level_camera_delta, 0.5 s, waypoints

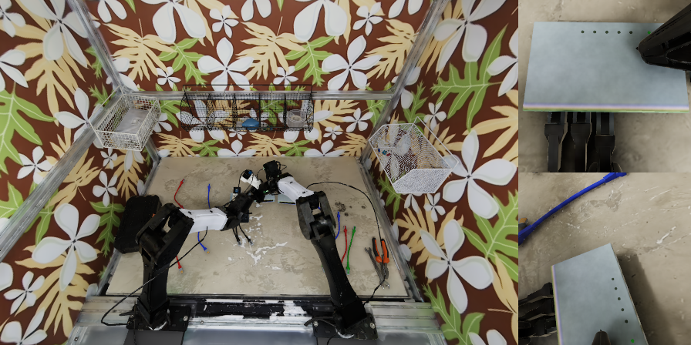R -73 848 585, -80 60 6, 26 26 93, 0. L -106 865 510, 1 78 63, 100 0 -1, 6. Camera 886, -1 76 65, 100 2 0

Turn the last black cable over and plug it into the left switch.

R506529494494502493500 L500489516507498497494
